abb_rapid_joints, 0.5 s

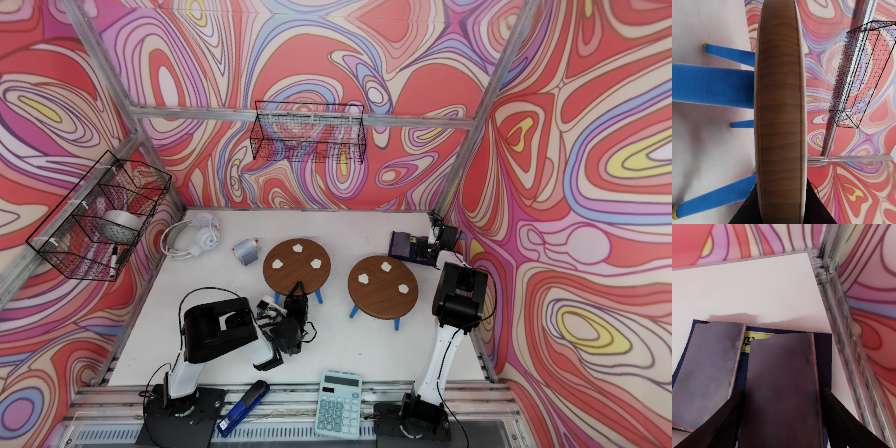R joints -13 129 90 -6 -10 -6, 571 -418 50, 71 0 -70, -4 -100 -5, 68. L joints -63 119 35 86 -63 -88, 313 38 125, 100 3 0, 0 0 100, 20. Camera -117 -80 915, 67 2 -74, 7 -100 4
T_ROB_R: MoveAbsJ [-13.4,129.5,89.6,-5.7,-10.3,-6.4], vmax, fine, tool0;
T_ROB_R: g_MoveTo 67.6;
T_ROB_L: MoveAbsJ [-62.8,118.8,34.7,86.0,-63.4,-88.3], vmax, fine, tool0;
T_ROB_L: g_MoveTo 20.0;

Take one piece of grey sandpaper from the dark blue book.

T_ROB_R: MoveAbsJ [-12.8,124.9,90.1,-3.5,-11.3,-9.5], vmax, fine, tool0;
T_ROB_R: g_MoveTo 57.1;
T_ROB_L: g_MoveTo 0.0;
